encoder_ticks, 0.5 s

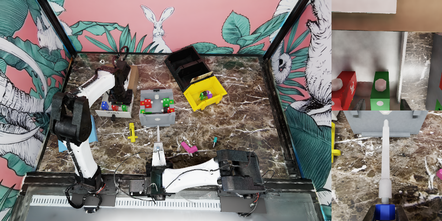R joints 94 109 68 -48 50 88, 107 38 72, 76 6 -65, 7 -100 0, 21. L joints -13 111 84 -60 -1 -12, 359 217 68, 4 -1 -100, -4 -100 1, 40. Camera -97 6 875, 47 1 -88, 2 -100 0
3117,3288,2825,1507,2612,3052,21,1898,3310,3001,1365,2034,1906,40

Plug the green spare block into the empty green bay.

3117,3288,2825,1507,2612,3052,0,1901,3336,2996,1372,2034,1909,40
